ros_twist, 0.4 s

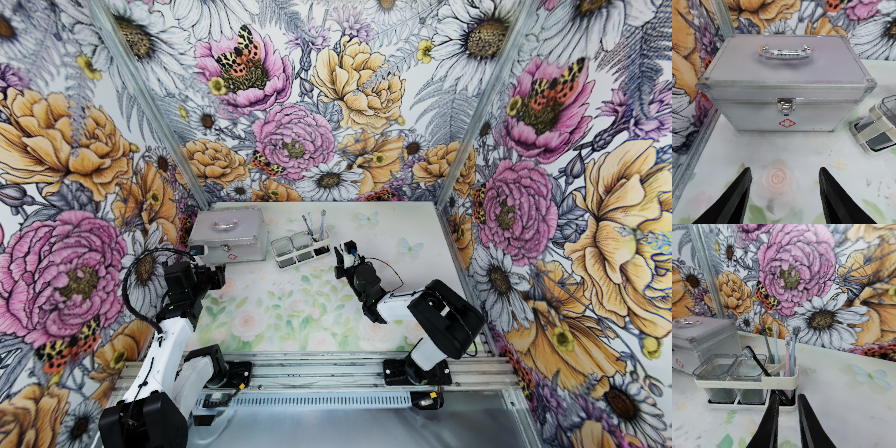R 340 -70 193, 91 42 -4, 42 -91 -2, 18. L 291 352 163, 86 5 -51, 6 -100 0, 59. Camera -149 -51 902, 65 -1 -76, -1 -100 0

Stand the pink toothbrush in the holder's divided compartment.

finished: true
